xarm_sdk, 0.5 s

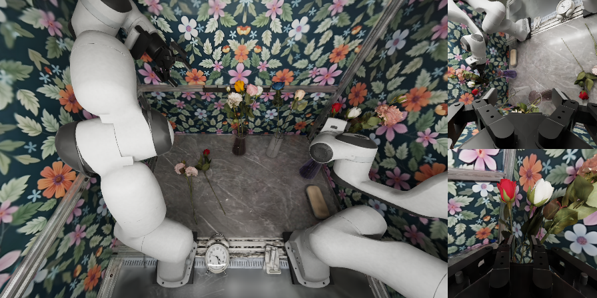R 433 -444 374, 67 -64 -38, -61 -77 20, 25. L 492 240 604, -31 -64 -70, 0 74 -68, 85. Camera -91 84 916, 61 0 -79, 0 -100 0
right.set_servo_cartesian([433.1, -443.9, 373.9, 151.7, -64.6, -12.7])
right.set_gripper_position(252)
left.set_servo_cartesian([491.6, 240.4, 604.1, -136.0, -12.9, 167.6])
left.set_gripper_position(850)

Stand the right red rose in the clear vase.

right.set_servo_cartesian([389.3, -372.1, 403.3, 150.0, -64.1, -6.7])
right.set_gripper_position(461)
left.set_servo_cartesian([491.6, 240.4, 604.2, -135.9, -12.9, 167.6])
